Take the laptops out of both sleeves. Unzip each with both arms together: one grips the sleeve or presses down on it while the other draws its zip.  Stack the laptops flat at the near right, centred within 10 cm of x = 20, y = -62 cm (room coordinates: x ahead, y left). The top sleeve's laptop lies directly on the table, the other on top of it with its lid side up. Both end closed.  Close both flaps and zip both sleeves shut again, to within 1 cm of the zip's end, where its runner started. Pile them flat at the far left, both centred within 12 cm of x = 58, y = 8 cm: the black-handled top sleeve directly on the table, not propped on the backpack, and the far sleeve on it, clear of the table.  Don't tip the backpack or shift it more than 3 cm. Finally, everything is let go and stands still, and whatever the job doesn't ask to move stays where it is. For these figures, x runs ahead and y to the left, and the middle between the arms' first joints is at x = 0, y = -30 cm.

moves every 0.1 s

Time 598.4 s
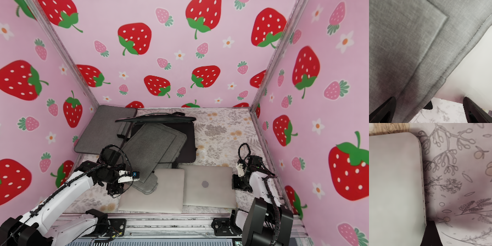C551 R562718315485597516598517489000 L418703316514598517510516402087

L477504491501507499500
L487508492500508498500
L496512493499507497500
L503511496501506497500
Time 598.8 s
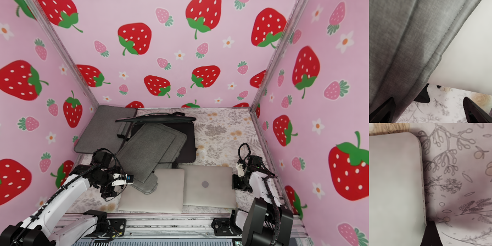C551 R562718315485597516598517489000 L412707314513598515506515401087

L513506499502505496500
L519501500501503496500
L524497502501502496500
L526496502500500497500
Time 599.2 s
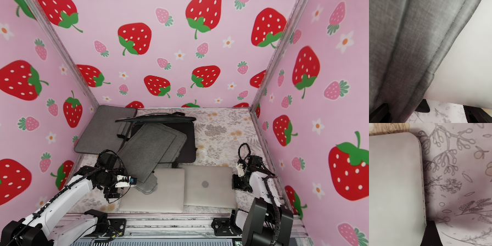C551 R562718315485597516598517489000 L416709313513598515501515401087

L529494503500498496500
L531491506500496496500
L531488509500496495500
L529487509500496495500
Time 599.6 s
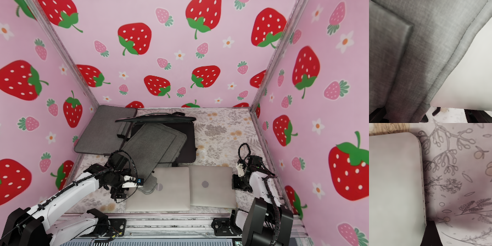C551 R562718315485597516598517489000 L424710313512599512499512401088

L526487509500496494500
L520488507501496494500
L518489506501497495500
L517489506501497495500
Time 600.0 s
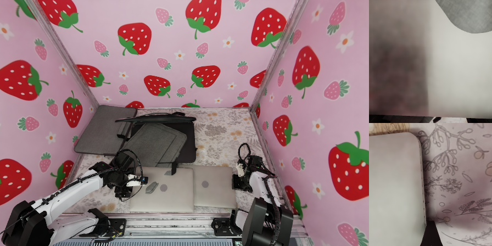C551 R562718315485597516598517489000 L428710313512599511501511401088

L518488507501498495500
L517488507501498495500
L517488507501498495500
L516488507501498495500
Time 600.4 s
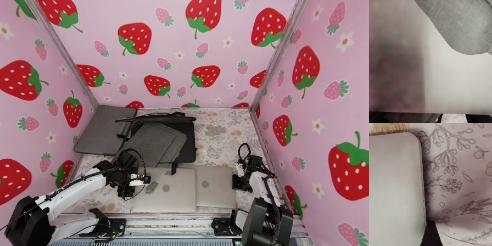C551 R562718315485597516598517489000 L431709314512599510502510400088

L514489506501498495500
L511489506502498495500
L509489506502499495500
L509489506502499495500
